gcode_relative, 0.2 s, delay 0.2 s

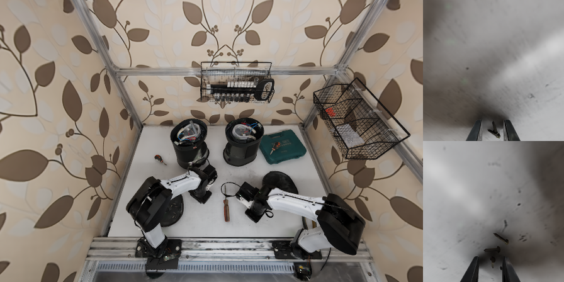R 145 -136 13, 0 -1 -100, 72 -69 0, 21. L 222 128 14, -1 2 -100, -60 -80 -1, 20. Camera -97 55 909, 61 2 -79, 1 -100 -2

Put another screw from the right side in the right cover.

T1 G91 G1 X-1.0 Y-0.6 Z0.6 A-0.2 B0.0 C0.2 S16.0
T2 G91 G1 X-0.9 Y0.2 Z0.6 A0.2 B0.1 C0.0 S15.2
